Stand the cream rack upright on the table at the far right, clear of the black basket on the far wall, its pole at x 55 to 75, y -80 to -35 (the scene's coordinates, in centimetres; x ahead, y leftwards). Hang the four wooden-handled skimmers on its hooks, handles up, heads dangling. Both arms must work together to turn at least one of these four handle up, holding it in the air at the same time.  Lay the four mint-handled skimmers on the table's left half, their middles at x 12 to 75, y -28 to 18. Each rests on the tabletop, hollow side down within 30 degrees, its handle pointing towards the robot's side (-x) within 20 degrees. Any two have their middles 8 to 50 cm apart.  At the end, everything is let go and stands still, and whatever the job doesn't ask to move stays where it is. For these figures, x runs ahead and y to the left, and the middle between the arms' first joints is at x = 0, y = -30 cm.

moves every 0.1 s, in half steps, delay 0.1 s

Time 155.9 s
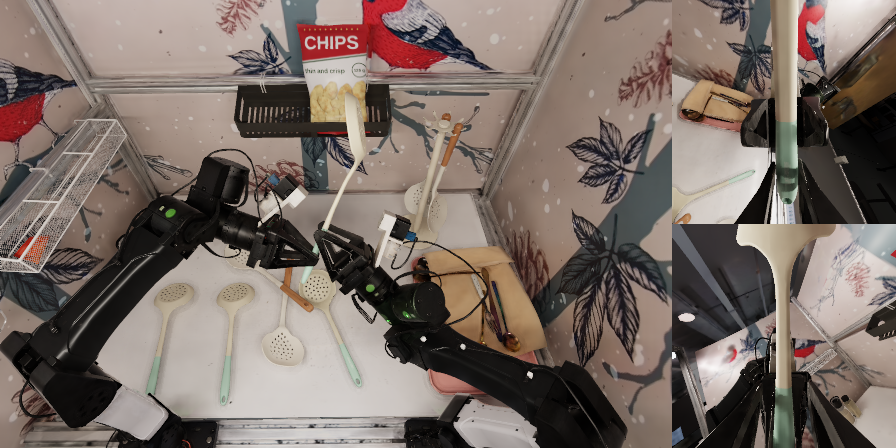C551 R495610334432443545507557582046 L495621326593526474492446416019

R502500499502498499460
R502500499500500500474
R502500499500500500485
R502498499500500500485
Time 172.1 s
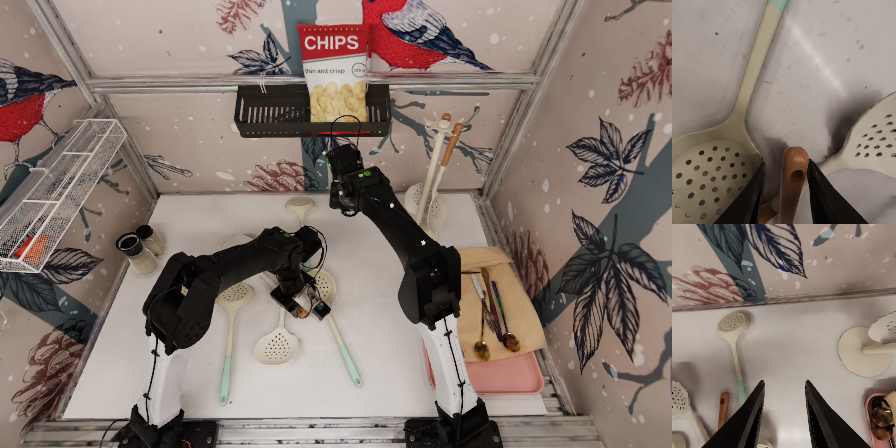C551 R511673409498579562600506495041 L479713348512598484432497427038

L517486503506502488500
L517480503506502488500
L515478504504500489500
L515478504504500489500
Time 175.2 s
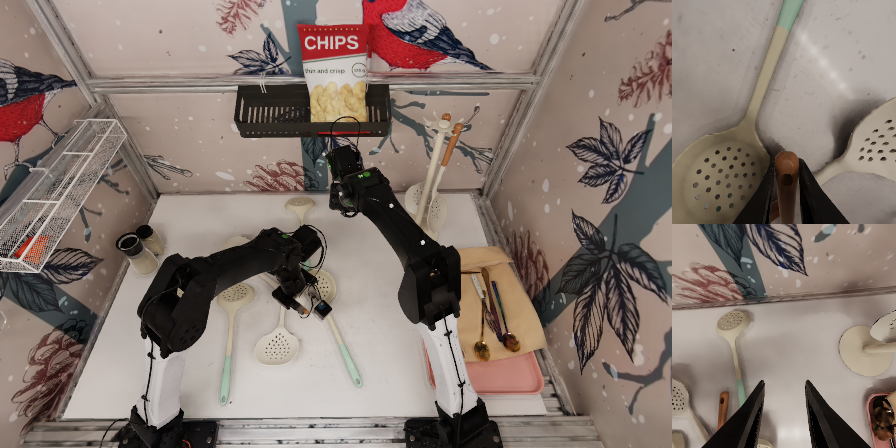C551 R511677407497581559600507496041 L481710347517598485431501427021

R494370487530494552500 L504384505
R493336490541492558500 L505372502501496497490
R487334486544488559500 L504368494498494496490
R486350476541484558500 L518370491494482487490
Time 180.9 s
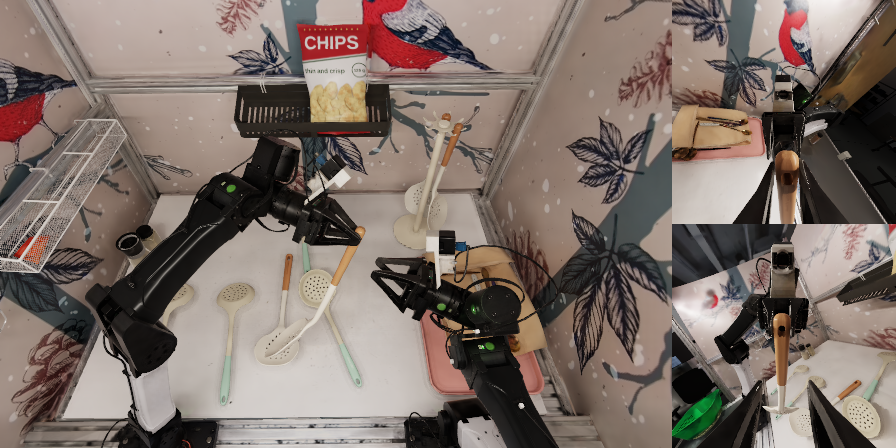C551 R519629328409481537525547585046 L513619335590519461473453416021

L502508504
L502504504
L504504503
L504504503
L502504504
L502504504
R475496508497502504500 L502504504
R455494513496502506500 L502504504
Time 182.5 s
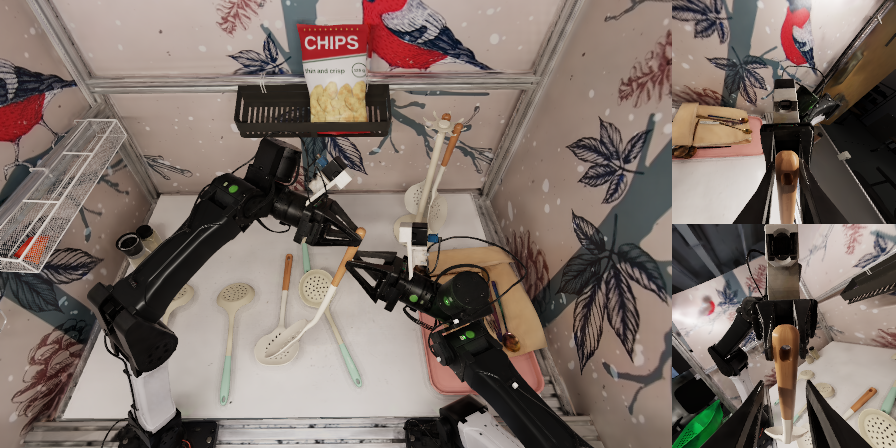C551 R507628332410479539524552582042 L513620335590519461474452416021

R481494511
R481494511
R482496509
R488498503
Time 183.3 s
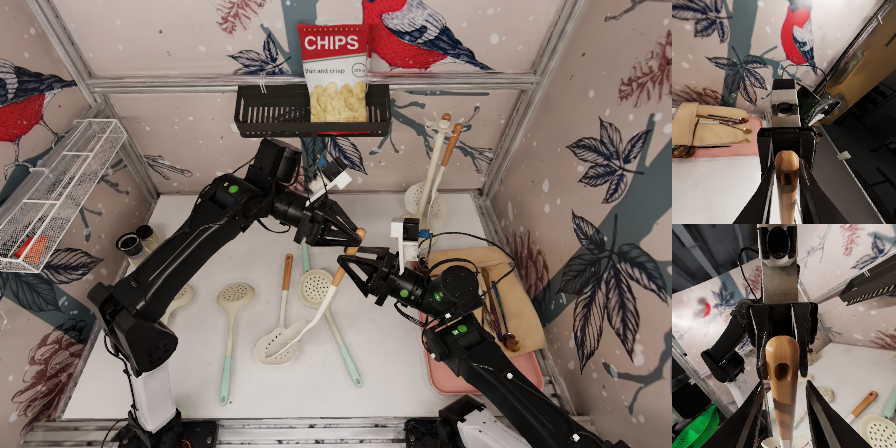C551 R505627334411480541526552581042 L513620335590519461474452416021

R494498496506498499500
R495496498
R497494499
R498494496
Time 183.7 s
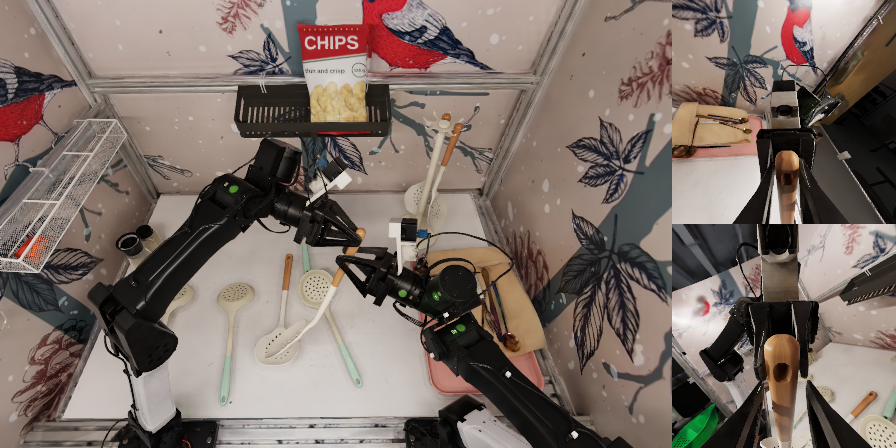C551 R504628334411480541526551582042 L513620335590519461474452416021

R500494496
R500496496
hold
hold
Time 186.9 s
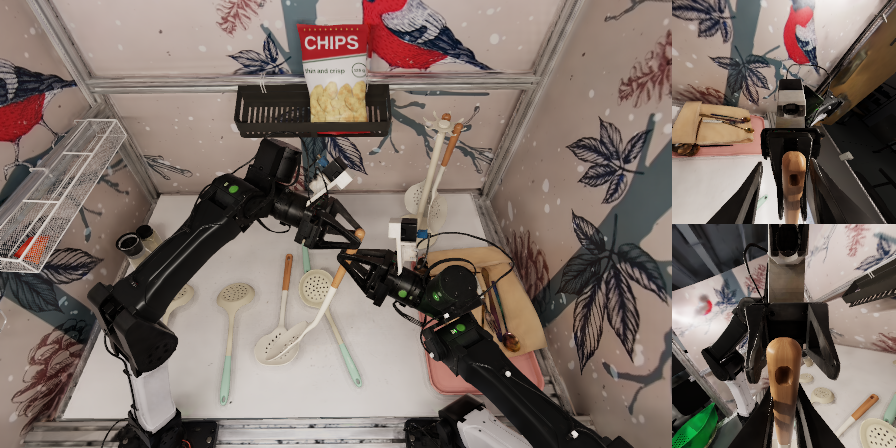C551 R504627333411479540525550583019 L513620336590521462476452415045

R520504495 L476490505
R539508488 L453486514
R544504517496514497490 L438486523
R538506551488526494490 L438502528494506501500
R518512560485524492490 L461526521485508505500
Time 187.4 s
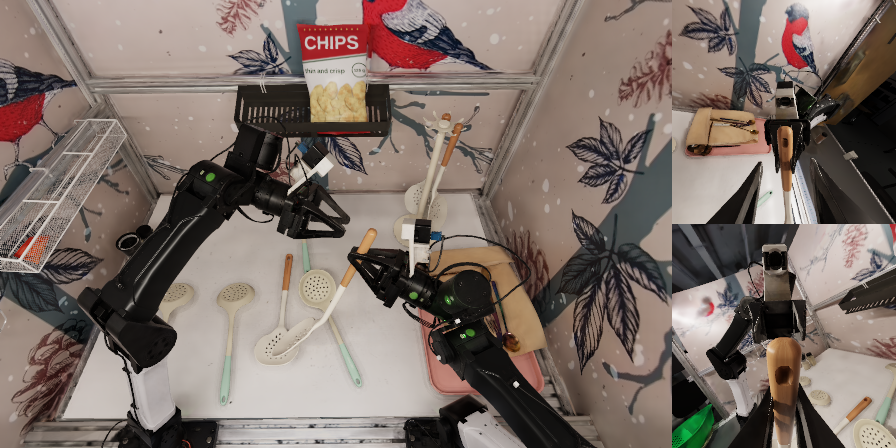C551 R509625334413478543529548583019 L504612339592520467476461411045

R520506577484532490490 L482542509479510508500
R526502590486540489490 L496544497477510507500
R526502581489538490490 L502532495481508502500
R531506587489542487490 L506522499487506500500
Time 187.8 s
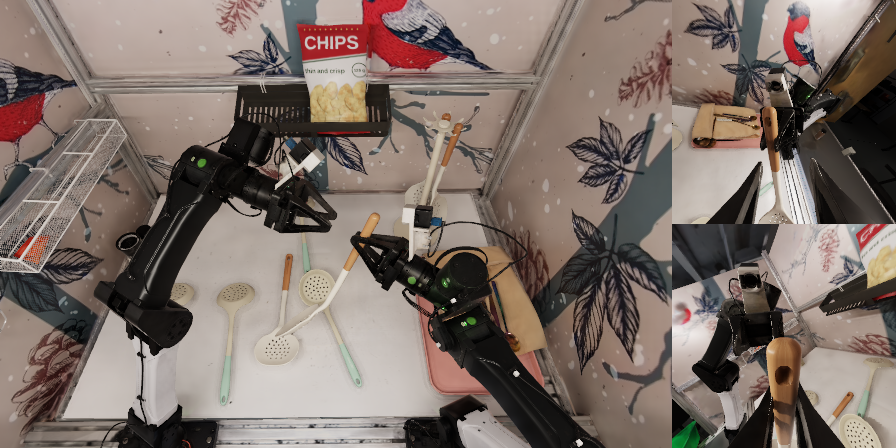C551 R511624344418484556541552575019 L501615340591522465476457413045

R537512591488546484490 L507520501487506500500
R532510576489538486490 L504504498494506496500
R540512578490540483490 L504504498494504496500
R544514581488544479490 L504510503495504498500
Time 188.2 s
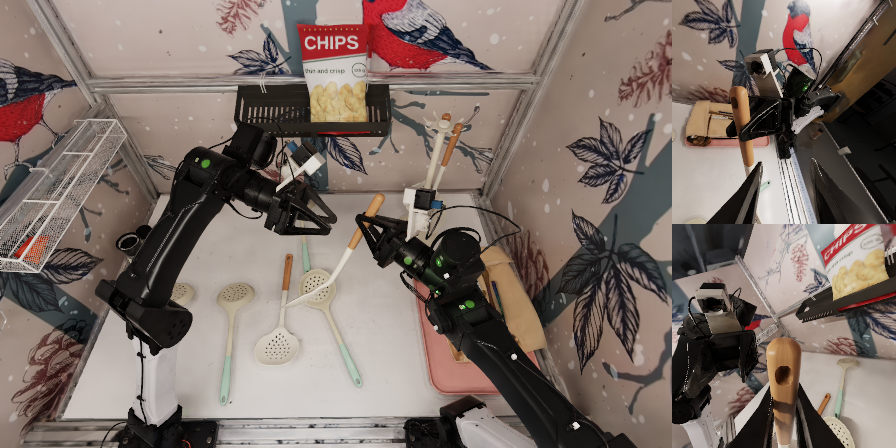C551 R514624354428491569556552565019 L501615340590520462475455414045

R553514592486548476490 L505516506494502501500
R558518592485550474490 L503506505
R564524587483550470490 L502504504
R566528581483550468490 L502504504
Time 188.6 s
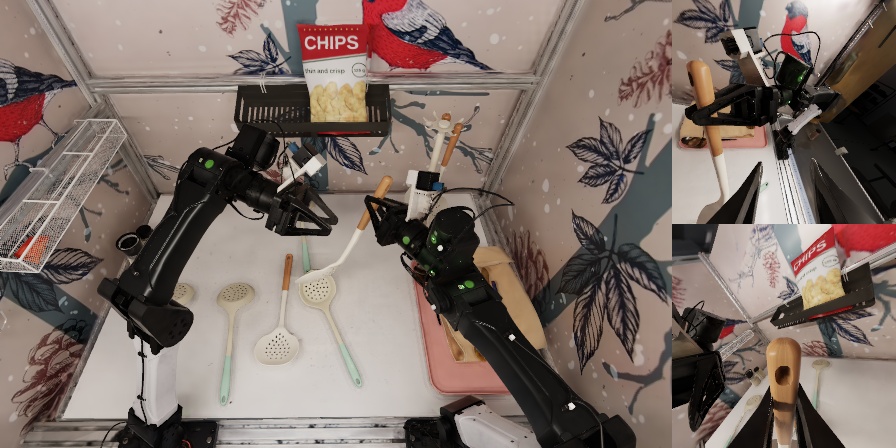C551 R520623367444502583573548548019 L501617340590519461474453416045

R567530574482550467490
R571532568483548464490
R574532562482546462490
R577532558481546460490
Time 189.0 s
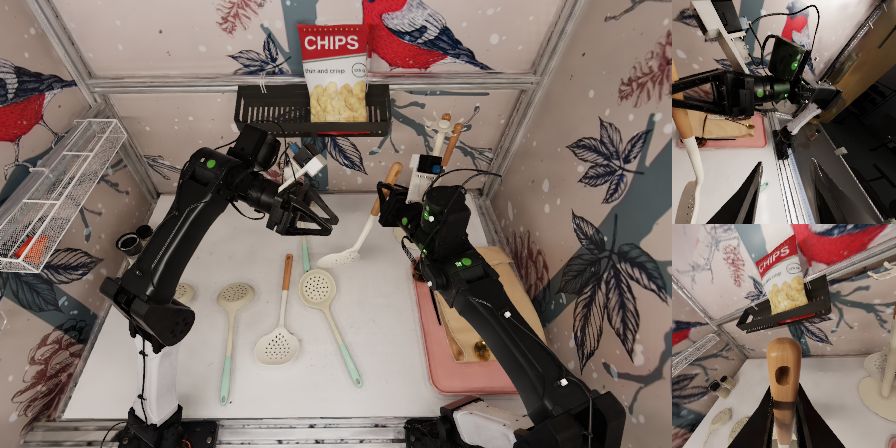C551 R528625377465515592588539527019 L502617340590519461474452416045

R578530551479544461490
R580530546478544459490
R581530539478542459490
R583532533477540458490
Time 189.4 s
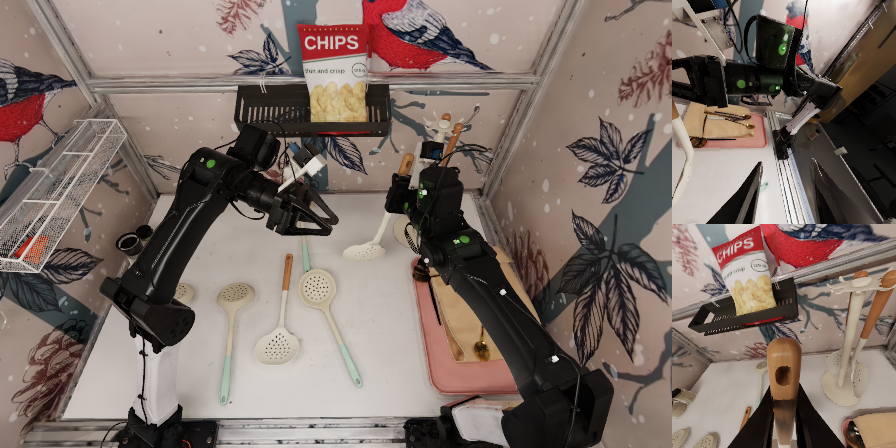C551 R538627384487527595597524507019 L502617340590519461474452416045

R582530532476540459490
R583528533476542459490
R572522539481540469490
R561522539485538478490
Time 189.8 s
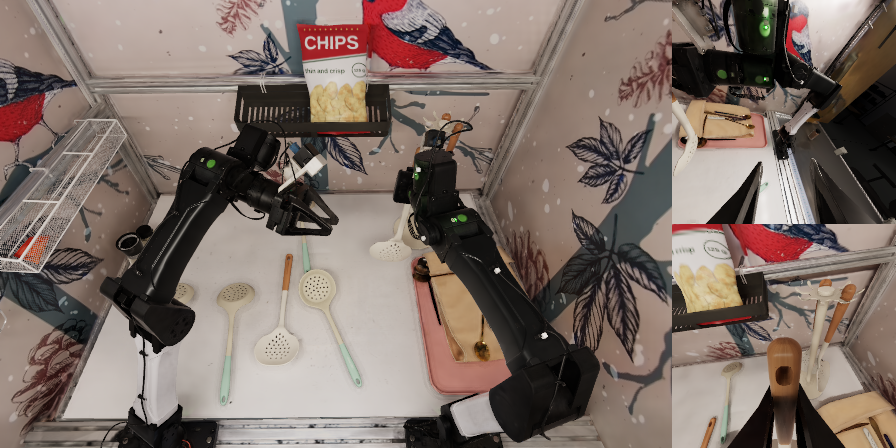C551 R547628390509535593599507488019 L502617340590519461474452416045

R551520536489534486490
R539516526490526489490
R535510521495522494490
R531508518496520495490
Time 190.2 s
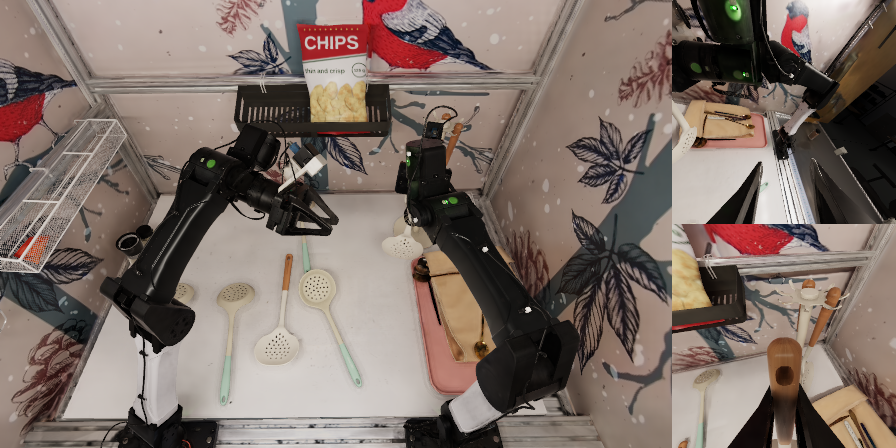C551 R551630395521538590597501477019 L502617340590519461474452416045

R530506521496518497490
R528510522496518497490
R526512521496518497490
R525514519497518499490
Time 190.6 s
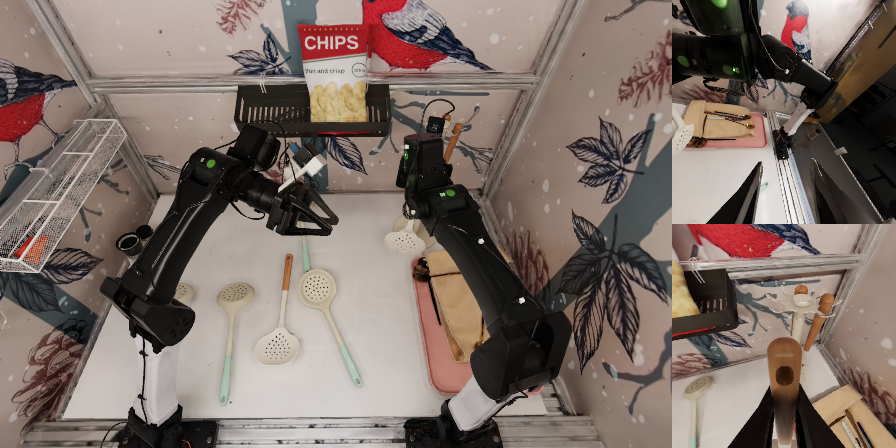C551 R553629397527538589596500471019 L502617340590519461474452416045

R525512519497516499490
R522510514497512499490
R520510508497510499490
R518510505495508498490
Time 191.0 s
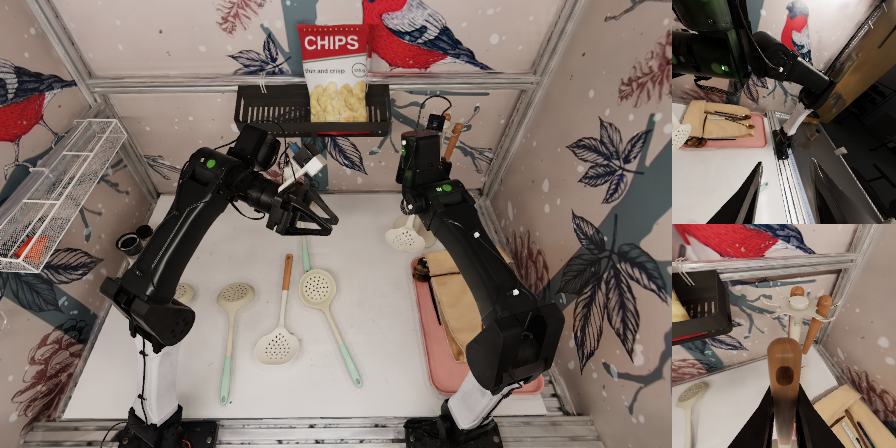C551 R554629399530537588595500468019 L502617340590519461474452416045

R515510504495508498490
R516510506497508499490
R514514506497508499490
R512516506496506497490
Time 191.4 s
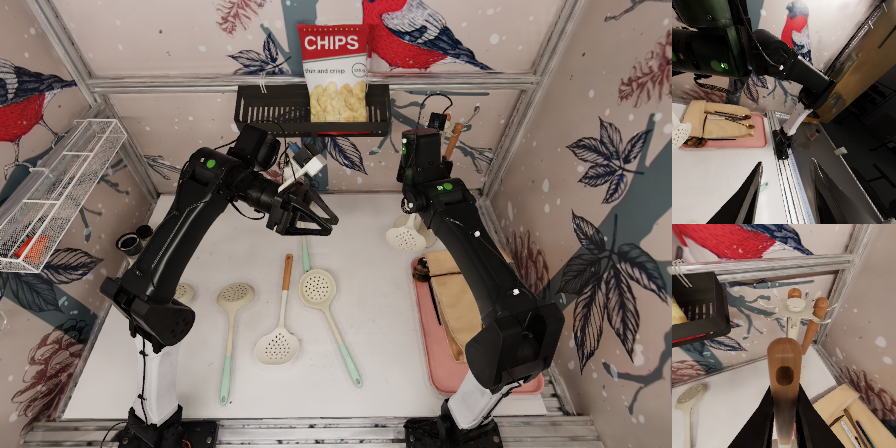C551 R555629399531538587594500466019 L502617340590519461474452416045

R508512503
R504506500
hold
hold
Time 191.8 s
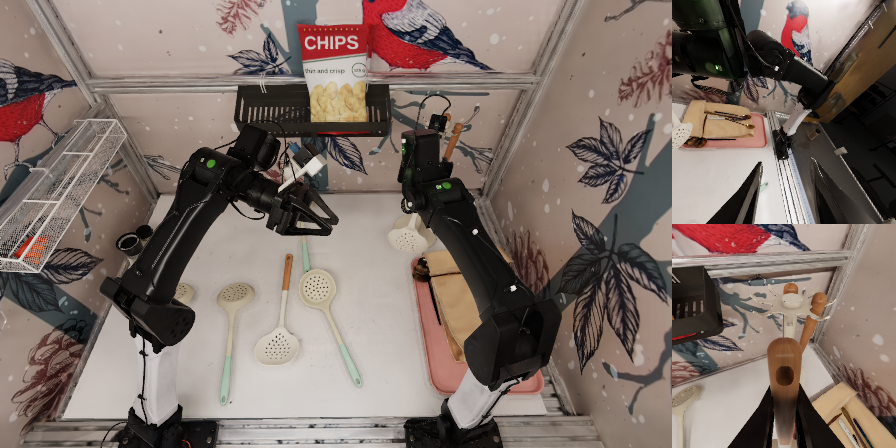C551 R556630400533539586593499464019 L502617340590519461474452416045

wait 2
R503492505500500500490
R505482511500502500490
R506476517501504502490
R507472519
R508484516498504501490
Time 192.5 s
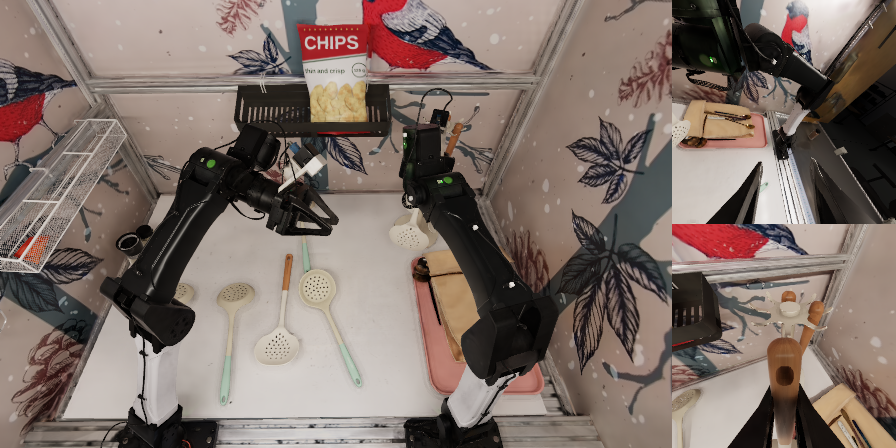C551 R557627402534538586593500463019 L502617340590519461474452416045

R510496515
R508504516498504501490
R505510515
R505508515500504500490
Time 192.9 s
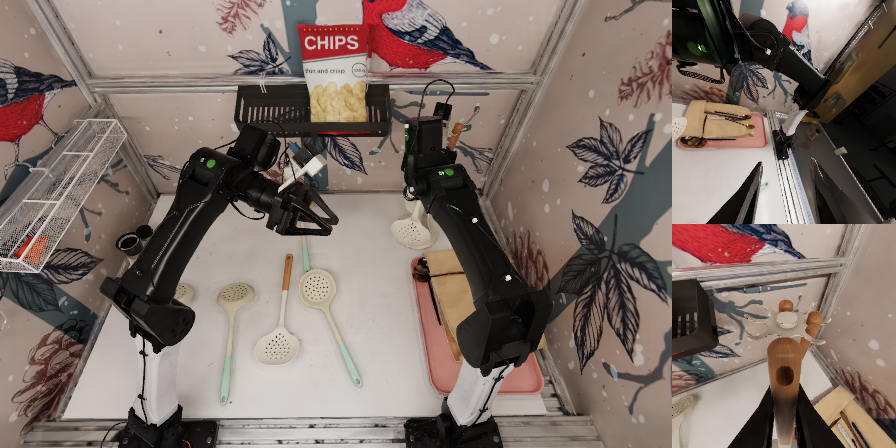C551 R558627404536539585592499461019 L502617340590519461474452416045

R505502515
R506498517
R507496519507502501490
R508496521511502499490
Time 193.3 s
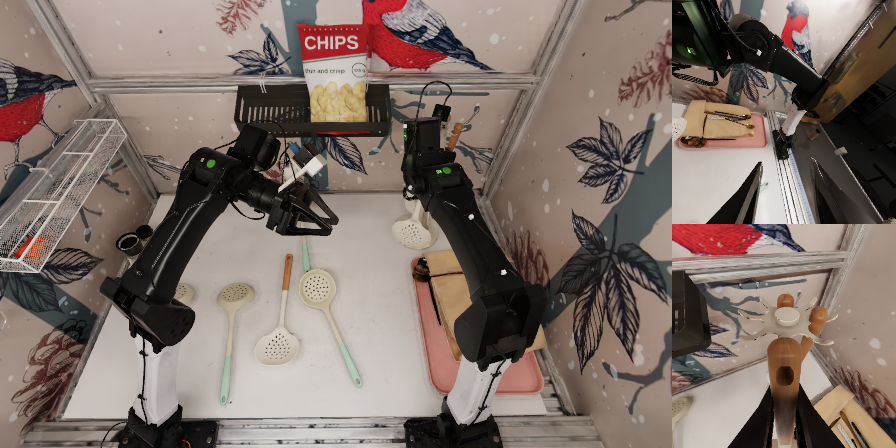C551 R560630406538540583592498460019 L502617341590519461474452416045

R505496524516500497490
R503502525518500496490
R505504524517498494490
R504488518520498495490
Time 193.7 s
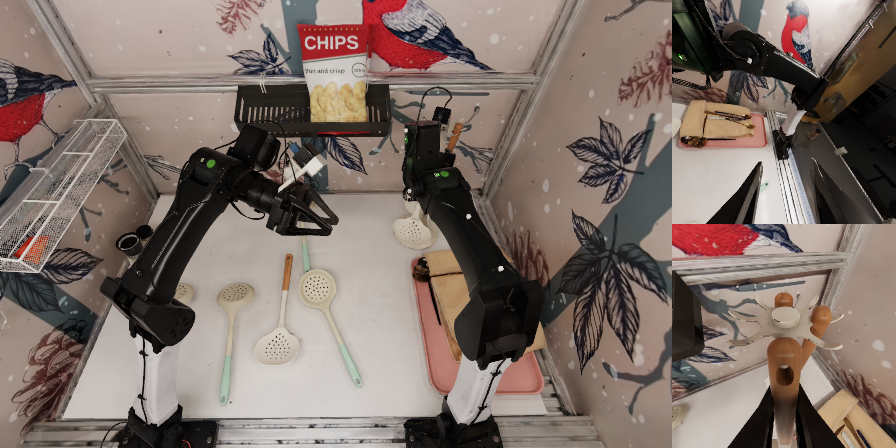C551 R561632410539535585591499459019 L502617341590519461474452416045

R505488515515498495490
R505492511511498495490
R504494509509498496490
R503494505507498497490
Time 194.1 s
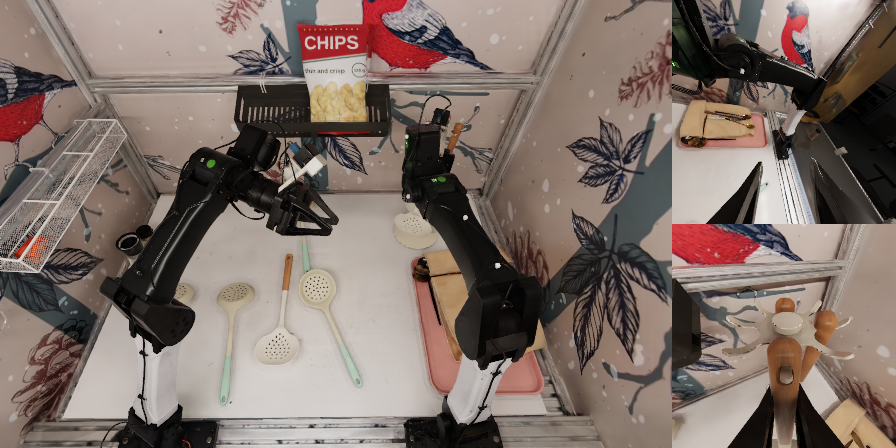C551 R562632412540530587591500459019 L502617341590519461474452416045

R501494502505498497490
R498494501
R498494501
R499494498
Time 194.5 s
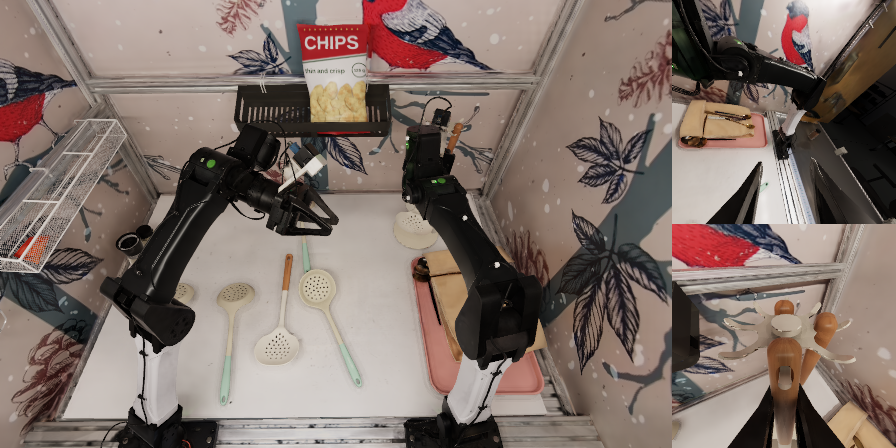C551 R562632412540529587591500458019 L502617341590519461474452416045

R499494498
R499494498
R499494498
R498494496
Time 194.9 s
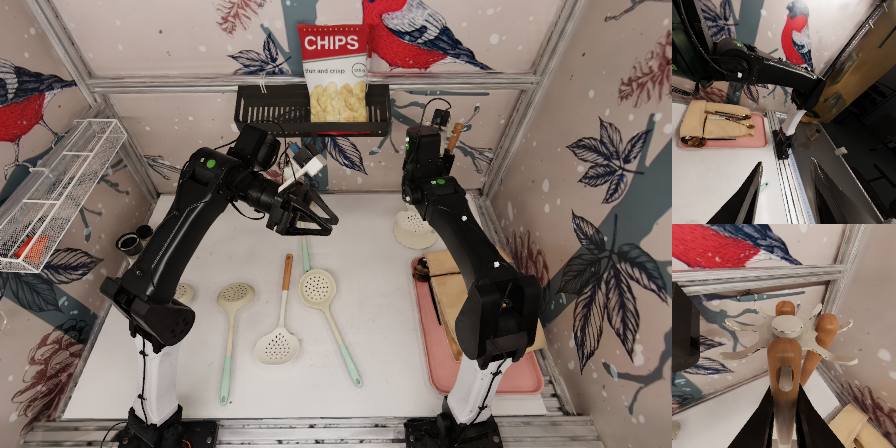C551 R562632413540528587591499459019 L502617341590519461474452416045

R498494496
R498496496
R498496496
R498496496
R499496498
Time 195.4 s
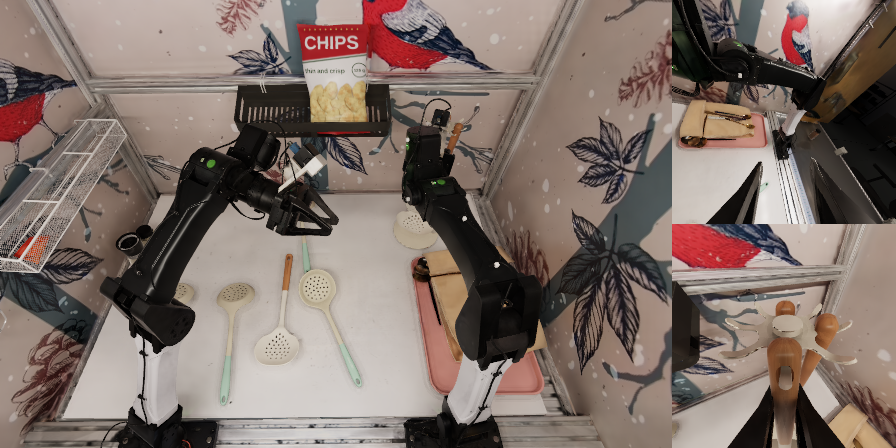C551 R562632413540528588591499459019 L502617341590519461474452416045

R499496498
R499496498
R499496498
R499496498
hold
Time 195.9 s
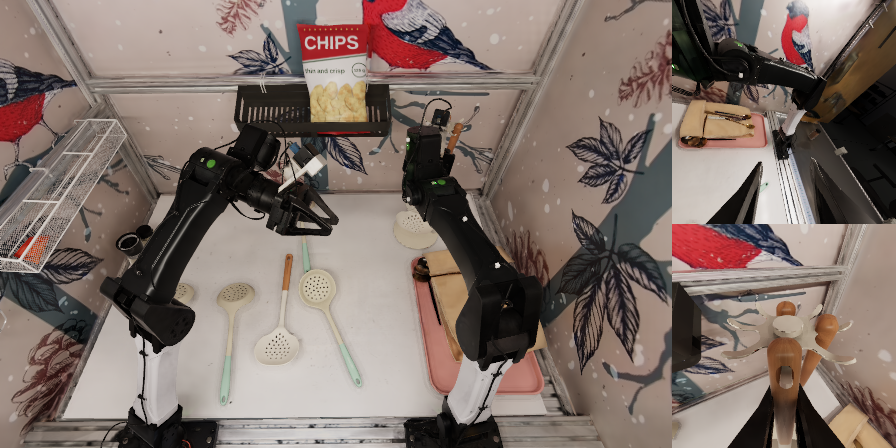C551 R562632412539528588591499459019 L502617341590519461474452416045

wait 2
R500498500500500500514
R500498500500500500511
R500496500501500502510
hold
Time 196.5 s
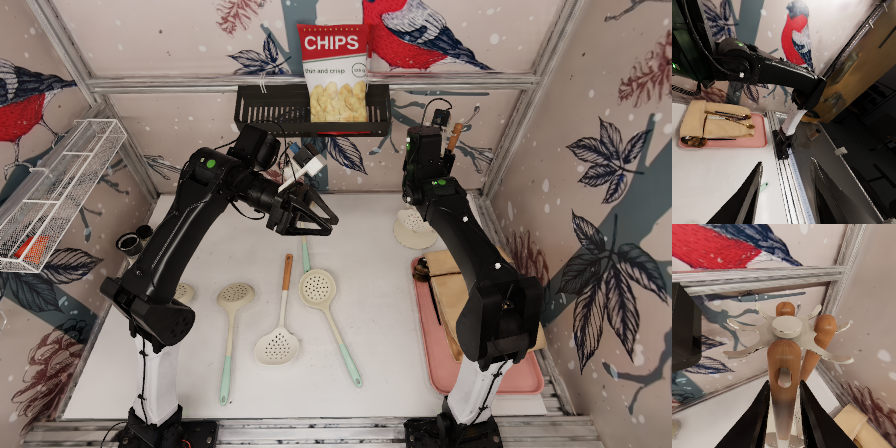C551 R562631412539527588591499459030 L502617341590519461474452416045

hold
hold
R505502497500488500500
R511502495500476500500
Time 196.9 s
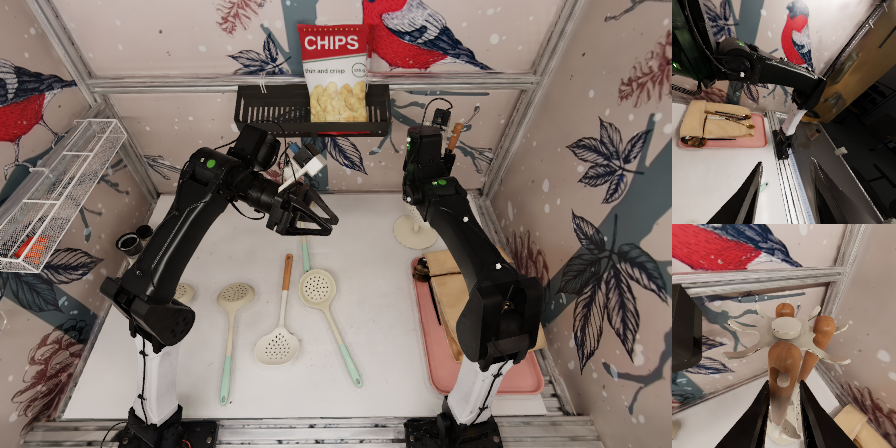C551 R562631412538528588592500460030 L502617341590519461474452416045

R518504491500466500500
R519502493502462499500
R512502501502458499500
R505504506501454497500
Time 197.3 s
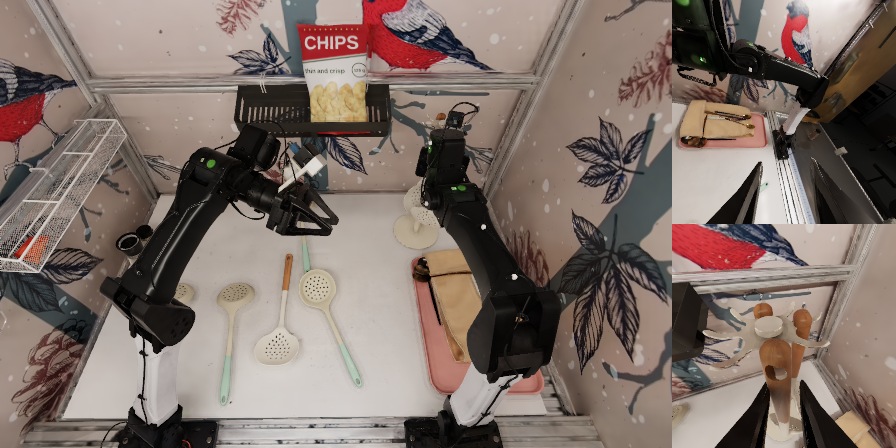C551 R567631410525529593596501474030 L502617341590519461474452416045

R498508510501450497500
R497510508501450497500
R495510509501450497500
R493510508501450497500
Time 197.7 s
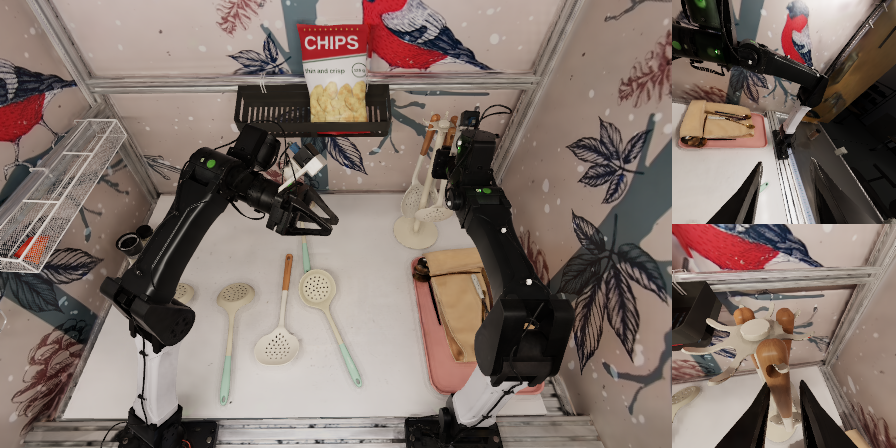C551 R571631410506529596600502493030 L502617341590519461474452416045

R492508511503448496500
R494508514503448496500
R493508519501450497500
R493516523499452498500
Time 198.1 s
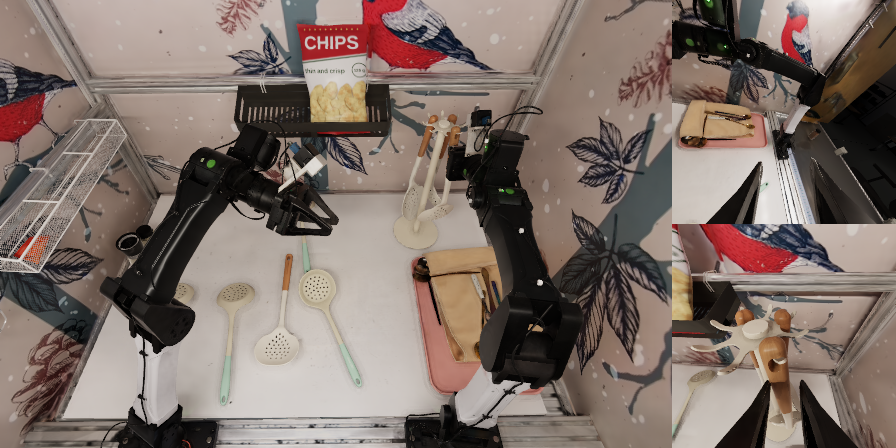C551 R573628410486526596599502514030 L502617341590519461474452416045

R488530521495460498500
R490538520493462499500
R490540520493460499500
R493538519493466499500
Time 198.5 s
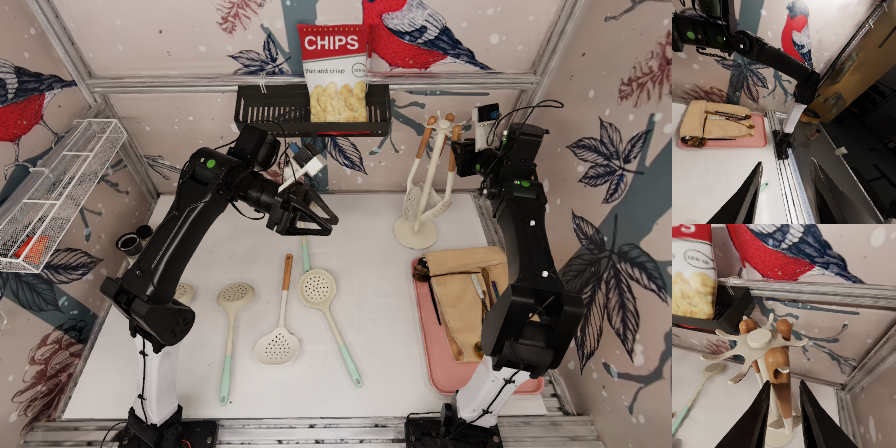C551 R574626413470524592595501531030 L502617341590519461474452416045

R494540514491476500500
R492540511492484502500
R492538511492490502500
R494536512494492501500
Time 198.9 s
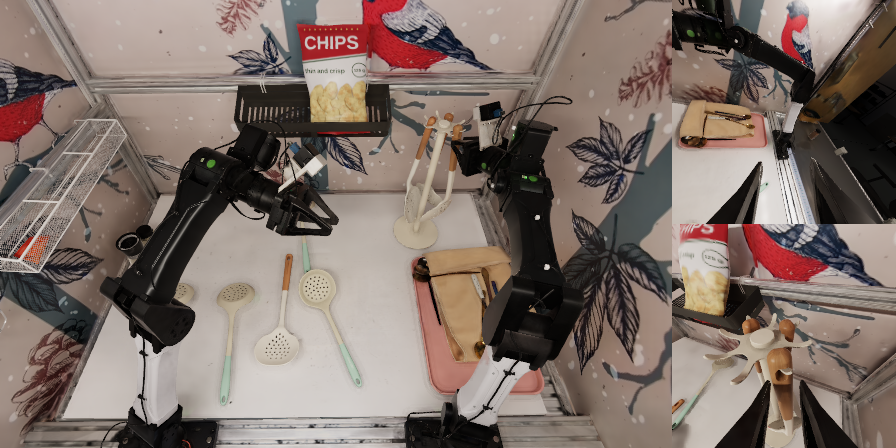C551 R573627413462525589592501539030 L502617341590519461474452416045

R497538512494494501500
R500534513494496501500
R502524508
R502512504
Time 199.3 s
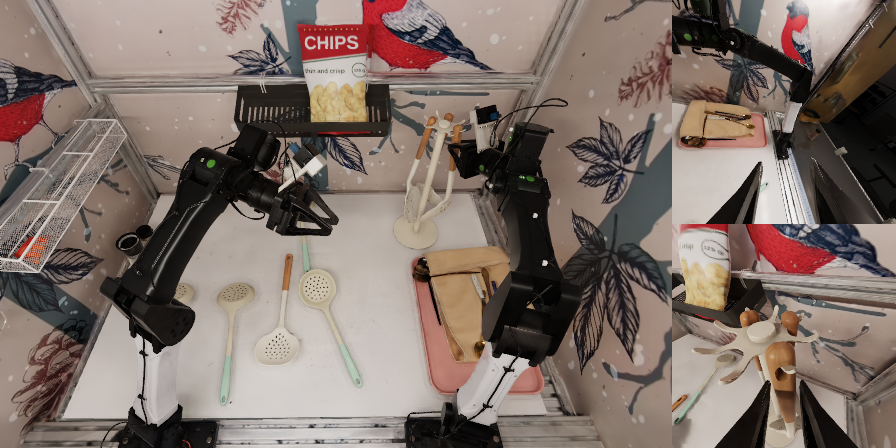C551 R573631415460527588591502541030 L502617341590519461474452416045

hold
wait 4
R507498483
R515498466
R521496448500500500508
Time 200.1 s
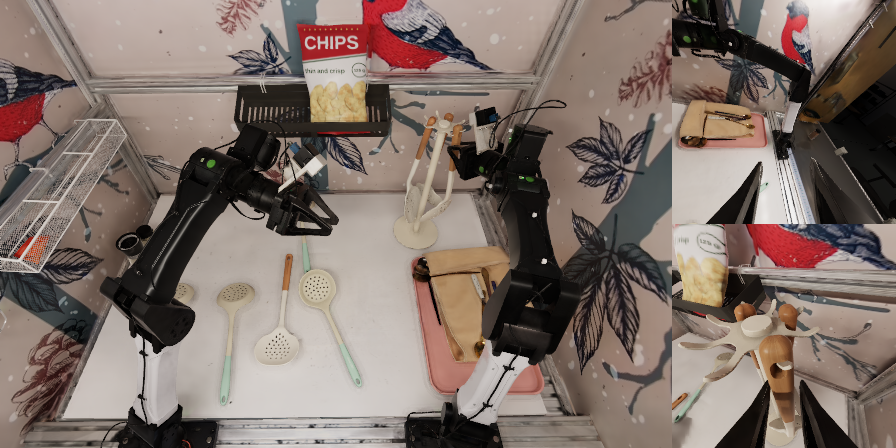C551 R574633414460528587591503541030 L502617341590519461474452416045

R523480433504500498508
R512470419506498499500
R503476410503496501500
R467498432494492505500
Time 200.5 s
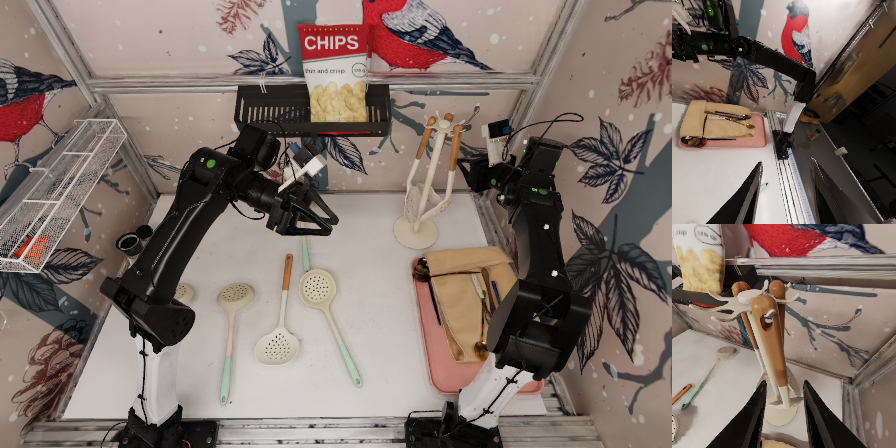C551 R579634403461529587592505539038 L502617341590519461474452416045

R437516457484490508500
R417536476477490511500
R425538483478492510500
R430542480474496510500
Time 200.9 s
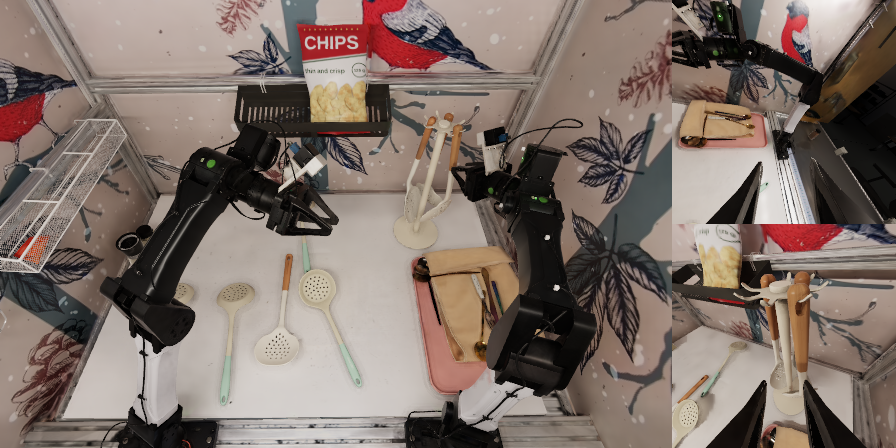C551 R570638399455534582589511544038 L502617341590519461474452416045

R435536476474500510500
R424538472471500509500
R436532473478500509500
R439530470477502507500
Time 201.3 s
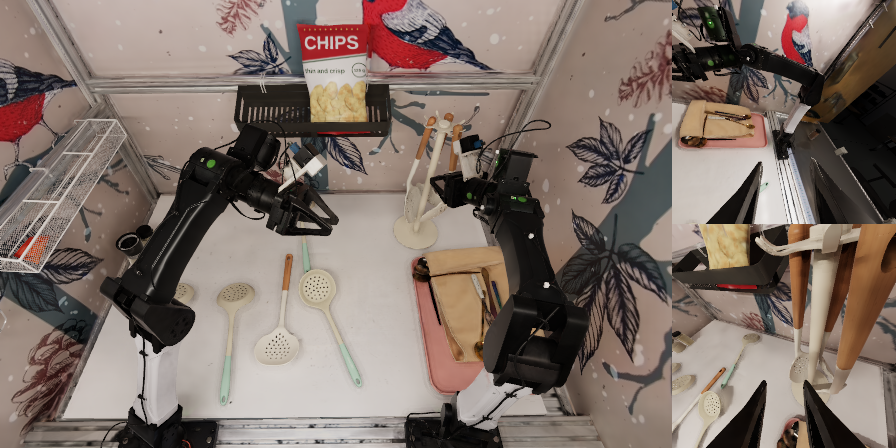C551 R559644398450542576587520546038 L502617341590519461474452416045

R441532466474502506500
R428536461471502505500
R441528466478502504500
R445532460475502503500
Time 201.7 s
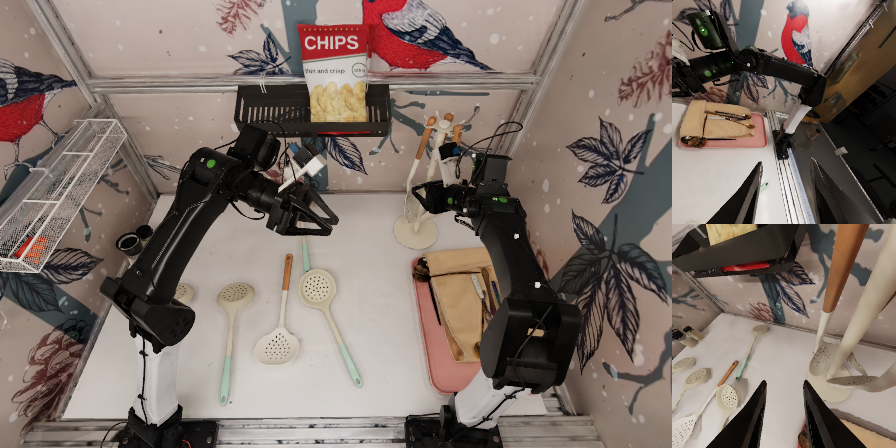C551 R550649395448548571586526545038 L502617341590519461474452416045

R448532456474502501500
R436538451471502501500
R445530455476500501500
R451532453476502501500
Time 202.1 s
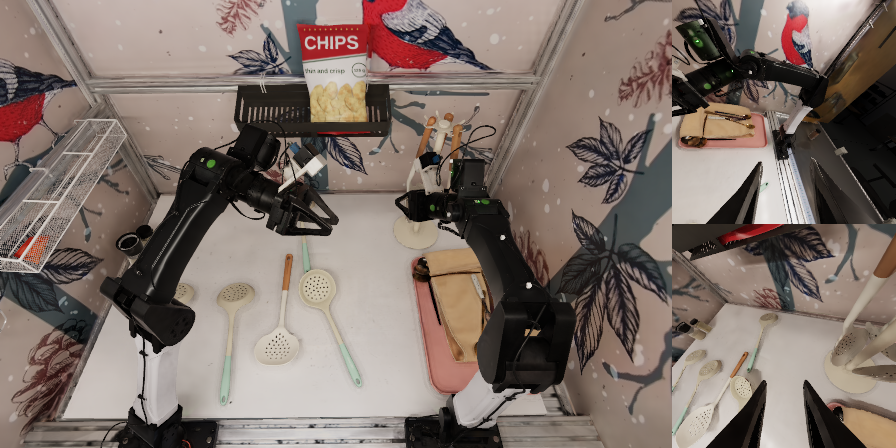C551 R539656389446557562584533543038 L502617341590519461474452416045

R453534449475504499500
R442540439471502496500
R452528447479500497500
R458528445478502495500
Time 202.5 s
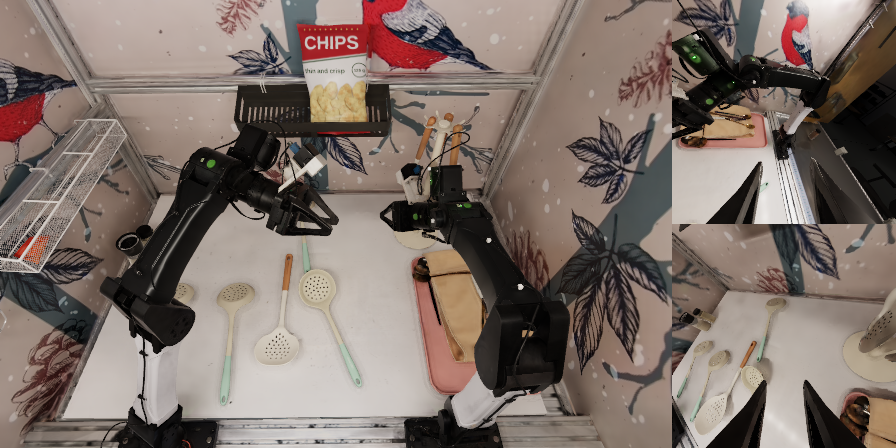C551 R530662383445564554583537541038 L502617341590519461474452416045

R462532440477504493500
R453538430473502491500
R460530440477502493500
R468530438478502491500
